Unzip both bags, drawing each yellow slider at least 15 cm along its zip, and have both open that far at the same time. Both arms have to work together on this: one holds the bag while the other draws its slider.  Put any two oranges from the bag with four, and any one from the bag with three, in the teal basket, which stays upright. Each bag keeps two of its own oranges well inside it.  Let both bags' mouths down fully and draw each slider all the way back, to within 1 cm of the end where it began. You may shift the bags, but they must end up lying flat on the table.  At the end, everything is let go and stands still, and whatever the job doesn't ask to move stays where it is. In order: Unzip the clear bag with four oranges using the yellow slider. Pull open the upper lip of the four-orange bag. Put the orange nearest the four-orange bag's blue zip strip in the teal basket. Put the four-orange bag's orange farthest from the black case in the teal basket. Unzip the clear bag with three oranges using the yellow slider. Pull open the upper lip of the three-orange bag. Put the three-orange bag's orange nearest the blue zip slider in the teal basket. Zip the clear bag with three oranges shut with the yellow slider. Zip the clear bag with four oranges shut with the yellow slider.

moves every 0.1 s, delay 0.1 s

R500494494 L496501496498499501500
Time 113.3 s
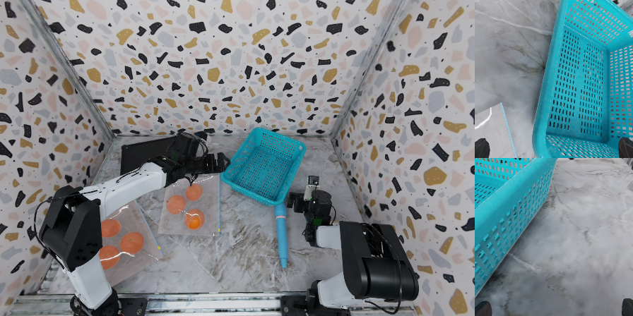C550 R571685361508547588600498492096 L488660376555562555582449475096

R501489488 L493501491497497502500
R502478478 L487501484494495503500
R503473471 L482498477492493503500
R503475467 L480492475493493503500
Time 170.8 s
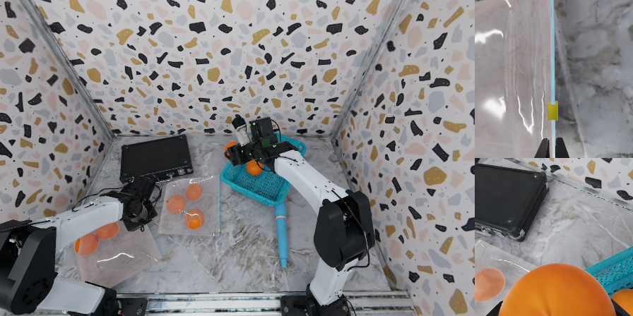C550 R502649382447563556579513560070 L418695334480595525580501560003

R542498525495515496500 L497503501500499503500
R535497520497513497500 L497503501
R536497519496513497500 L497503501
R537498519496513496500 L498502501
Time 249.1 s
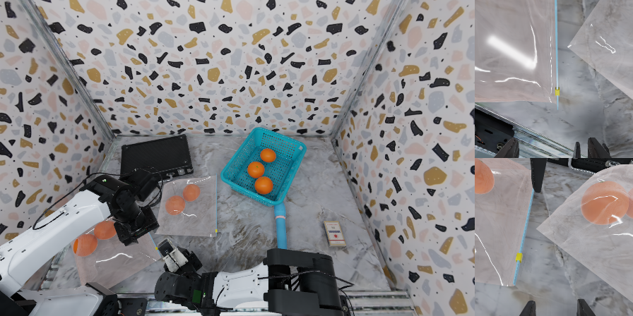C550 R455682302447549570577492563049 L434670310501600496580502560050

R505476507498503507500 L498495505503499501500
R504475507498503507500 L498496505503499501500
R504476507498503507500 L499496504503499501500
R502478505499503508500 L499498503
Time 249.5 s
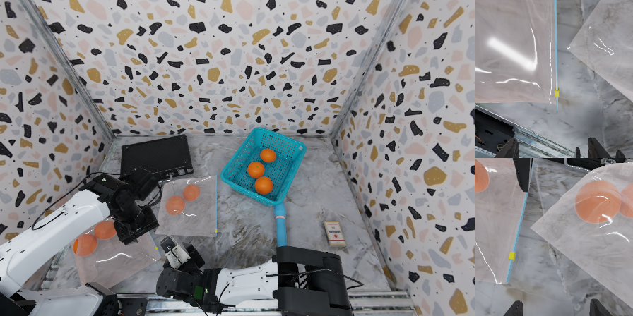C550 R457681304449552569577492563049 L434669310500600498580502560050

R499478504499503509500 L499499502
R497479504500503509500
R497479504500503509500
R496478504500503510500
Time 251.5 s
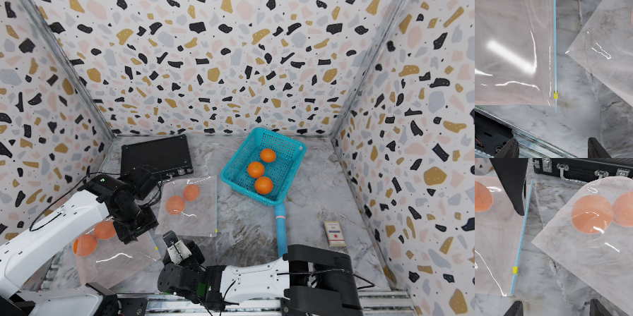C550 R456675305446547570579499561049 L434668311499600499579501561050

hold
hold
hold
hold
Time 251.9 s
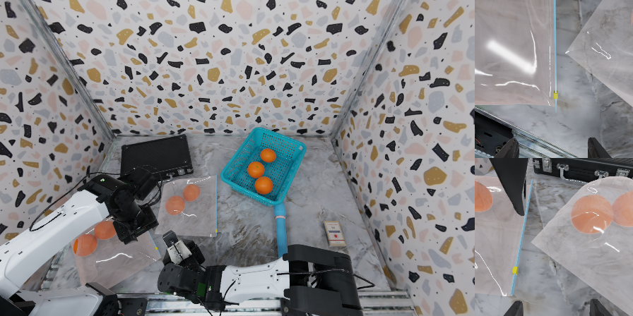C550 R456675305446547570579499561049 L434668311499600499579501561050

hold
hold
hold
hold
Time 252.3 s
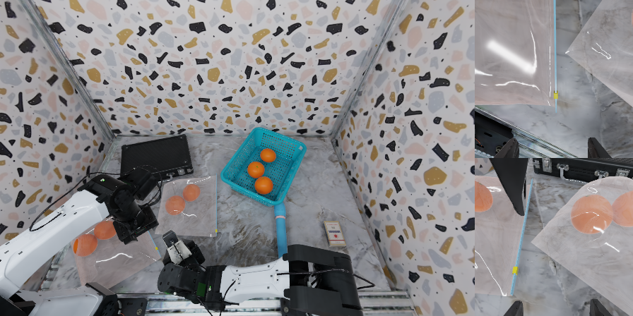C550 R456675305446547570579499561049 L434668311499600499579501561050

done
